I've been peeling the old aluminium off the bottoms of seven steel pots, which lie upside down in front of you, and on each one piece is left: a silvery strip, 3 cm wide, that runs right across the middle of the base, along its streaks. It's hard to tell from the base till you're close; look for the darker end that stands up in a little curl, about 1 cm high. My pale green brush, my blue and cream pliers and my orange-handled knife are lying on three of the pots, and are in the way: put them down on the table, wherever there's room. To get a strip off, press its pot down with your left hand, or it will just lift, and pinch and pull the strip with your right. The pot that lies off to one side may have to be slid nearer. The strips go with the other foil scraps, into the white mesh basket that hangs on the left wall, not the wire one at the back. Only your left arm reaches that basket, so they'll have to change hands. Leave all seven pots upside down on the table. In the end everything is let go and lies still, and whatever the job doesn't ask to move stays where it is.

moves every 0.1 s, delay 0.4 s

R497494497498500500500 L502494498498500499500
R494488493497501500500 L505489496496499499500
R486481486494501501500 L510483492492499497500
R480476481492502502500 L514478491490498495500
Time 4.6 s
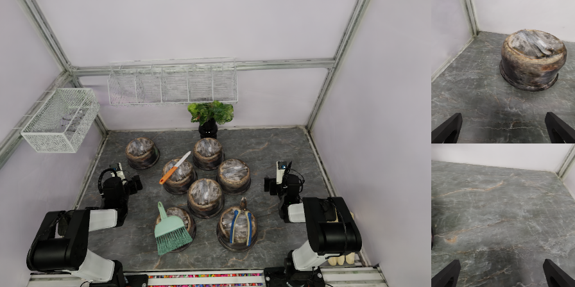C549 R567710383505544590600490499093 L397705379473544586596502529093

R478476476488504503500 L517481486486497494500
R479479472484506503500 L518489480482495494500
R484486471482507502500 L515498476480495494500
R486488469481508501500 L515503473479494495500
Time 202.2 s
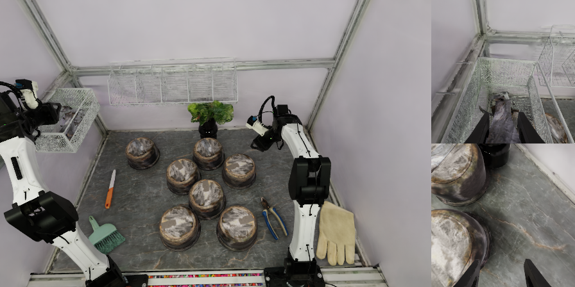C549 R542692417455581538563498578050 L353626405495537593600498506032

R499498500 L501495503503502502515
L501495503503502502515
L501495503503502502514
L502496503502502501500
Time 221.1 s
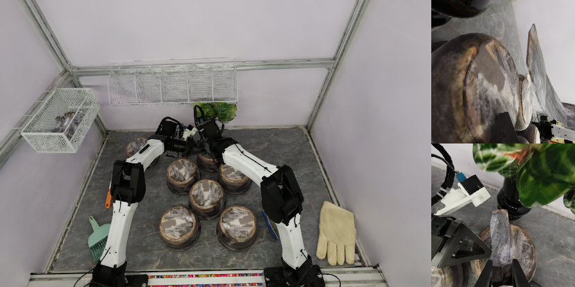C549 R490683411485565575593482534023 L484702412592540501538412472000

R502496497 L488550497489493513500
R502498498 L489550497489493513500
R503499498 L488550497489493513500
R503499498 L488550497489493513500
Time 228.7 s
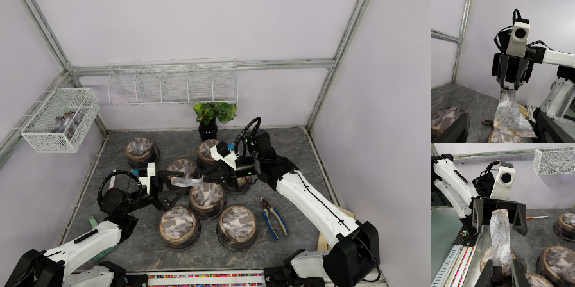C549 R489644343403521490491507599022 L474650339594482528522473406076

L498496500501499499469
L498496500501499499469
L499497500501499499469
L499497500
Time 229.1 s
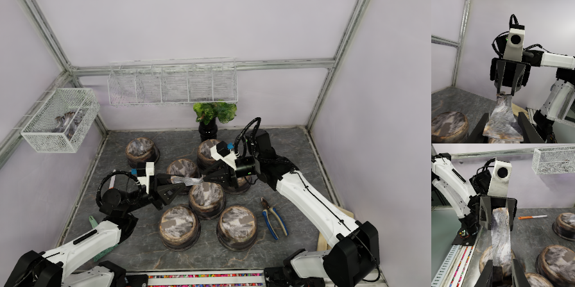C549 R489644344403522491492507599022 L474647338594479527522475406032

hold
hold
hold
hold
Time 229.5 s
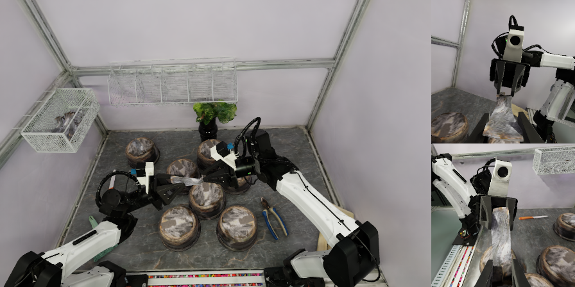C549 R489644343403521490491507599022 L474647338594479527522476405032

hold
R500500501500500500529
R500500501500500500529
R500500501500500500519
L502504499
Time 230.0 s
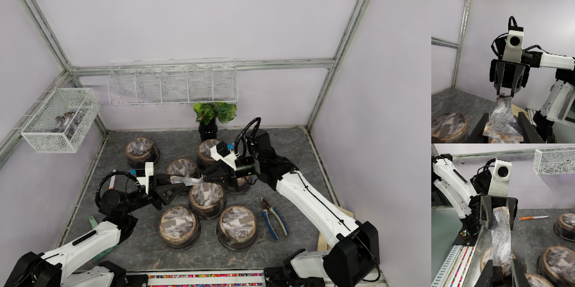C549 R489644343403521490491507599022 L474647338594479527522476405032

L502505499499502502490
L502505499499502502490
L490500506498498503490
L477494513497493504490
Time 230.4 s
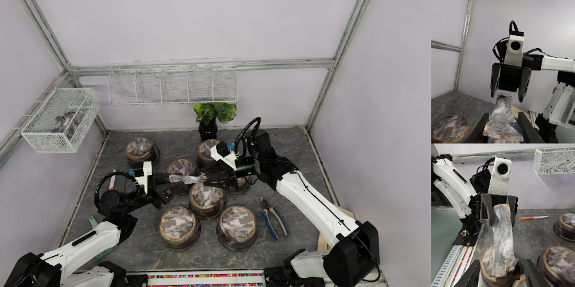C549 R489644343403521490491507599050 L473645338593477529524477406032

L466489518497489505490
L474492514497491504490
R497503502500503499500 L474497517494491505490
R493508505499507497500 L474502519492492506490
R489512508499510495500 L467498522492489507490
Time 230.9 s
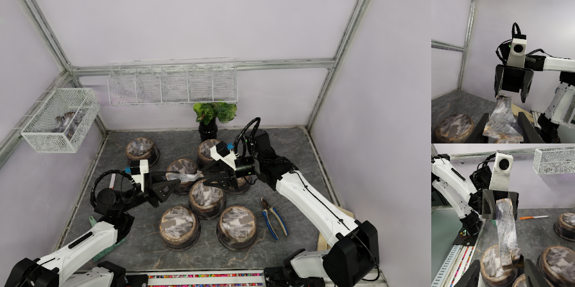C549 R488644344403521490491508599050 L467642341591478534530479407032

R490510508500509496500 L476498515494492505490
R490508511501511496500 L477498513494493505490
R490509513501513495500 L474500515494492505490
R488512513501514495500 L466497521494489506490
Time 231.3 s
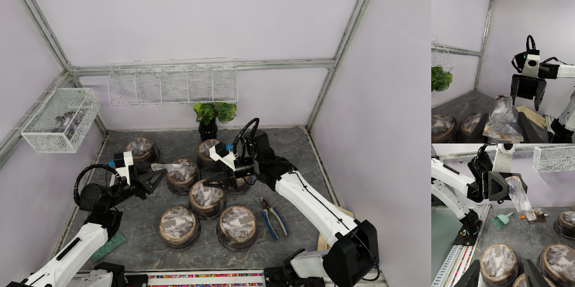C549 R487647344403524491494510599050 L456637347586481547543478412032

R491509512501512496500 L476498514495492505490
R492509514501513496500 L477498514495493505490
R491509515501513496500 L473499516494492505490
R488511515501514495500 L465495520494489505490
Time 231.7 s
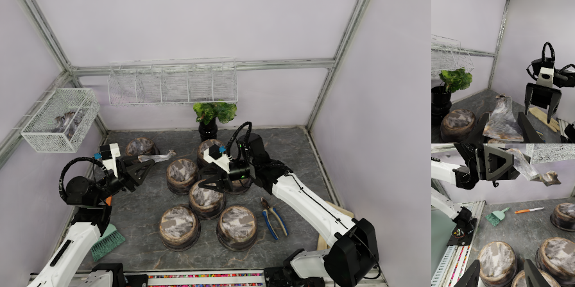C549 R484650345404529498502511599050 L447633353581485557554478419032

R490510513501512496500 L474499516494492504490
R490511515501513496500 L475502516493492503490
R490512516501514496500 L473502518493492504490
R488513517500515495500 L465497522494489504490
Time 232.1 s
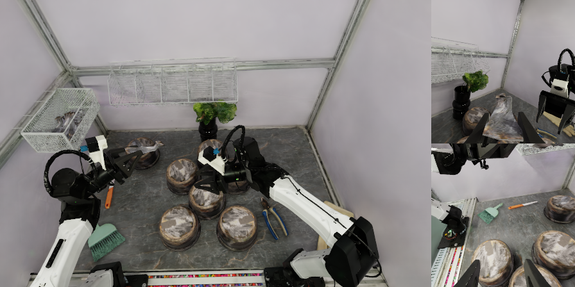C549 R481653346406534506511511599050 L437628357574489567564480426032

R491510515501512497500 L473499516495492503490
R492510516501513497500 L474501516494491503490
R491509516501514497500 L471500517494490503490
R488510516501515496500 L463495522494488504490
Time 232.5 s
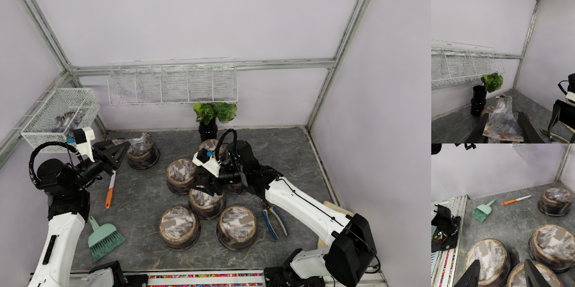C549 R478657348409540514520511597050 L427624363566493575573481434032

R490508514501512497500 L470499518495490503490
R491507516502513497500 L470501518494489503490
R491504517503514498500 L468502519494488503490
R488504517503515497500 L460496523494486504490
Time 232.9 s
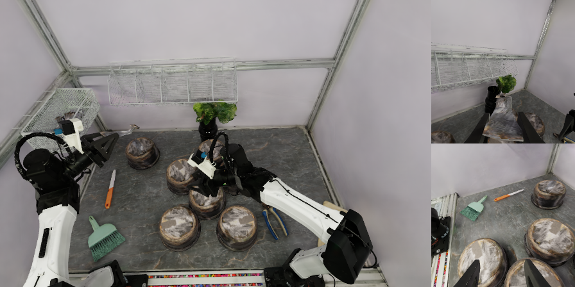C549 R476662350413545521529511595050 L418620367558497581580483442032

R490500516503513499500 L468500518495489503490
R490498518503513499500 L468502518494489502490
R489496519504514499500 L466502519494488502490
R486496519504515499500 L459497522495486503490
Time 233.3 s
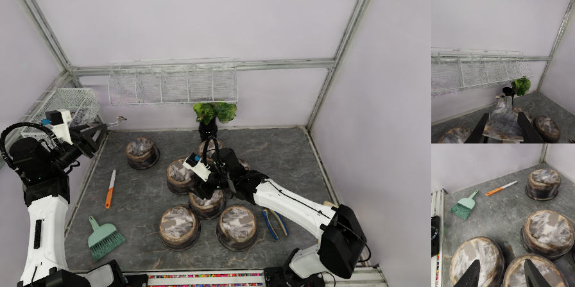C549 R473668351419551528538510592050 L409616372549500587586485452032

R488495515503512500500 L467500517495488503490
R490496516503513500500 L467503517495488503490
R490496518503514499500 L464503518494488503490
R487498518503515498500 L457501522495486503490
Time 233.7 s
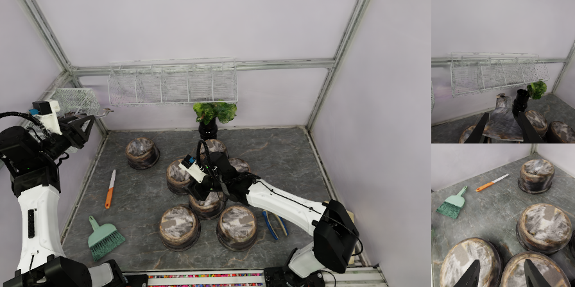C549 R471672354425556535547508588050 L399612378538504592592487463032

R489497515503513499500 L465505518495488502490
R492501514502513498500 L465508517494488502490
R492502515502514498500 L462506518494487503490
R489503516502515497500 L455502521495486504490
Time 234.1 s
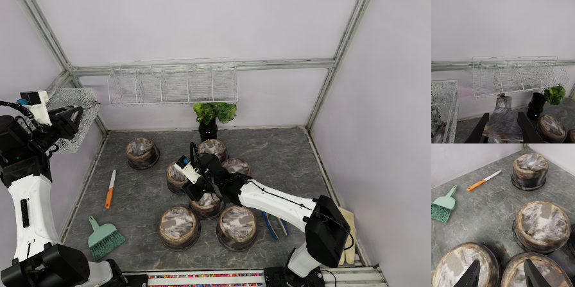C549 R467674356430559541554506584050 L388608383526506596596491474032

R491500513502513498500 L464507516495488502490
R492501513502513498500 L463511517495488502490
R493502514502515497500 L461511518494487502490
R490504516502516497500 L454506522495485504490
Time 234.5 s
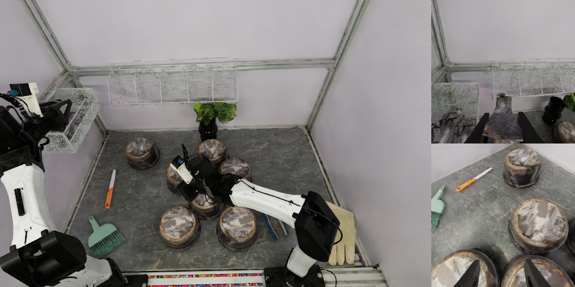C549 R464678358437562546562504579050 L378606388514508599599494486032

R493502512502513498500 L464509516495488502490
R493504513502514497500 L469523517490492501490
R493505514502515496500 L471534519486496500490
R489503515502515496500 L472535520485497501490
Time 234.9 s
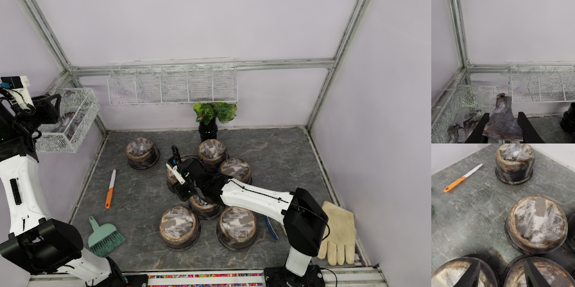C549 R461681360445565552569501573050 L367604394502510599600497498032

R490507513502516495500 L476548518482499499490
R493508513502516495500 L483553514481500498490
R495507513502516495500 L488549510482501498490
R497505511502514496500 L491541507485501499490
